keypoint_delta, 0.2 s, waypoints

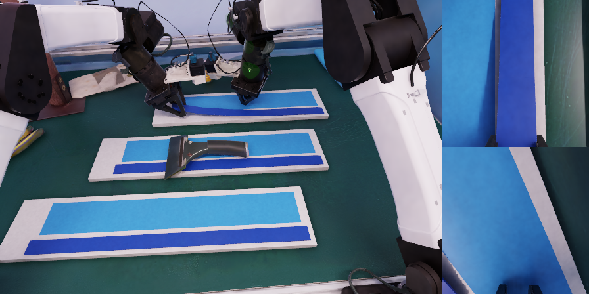R 51 436 607, -10 96 26, 41 -20 89, 18. L -112 427 557, 48 87 3, 4 1 -100, 26. Camera 462, -2 71 70, 100 3 0

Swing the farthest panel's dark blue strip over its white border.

R502508496507501490503506483 L500502500502498502503499493
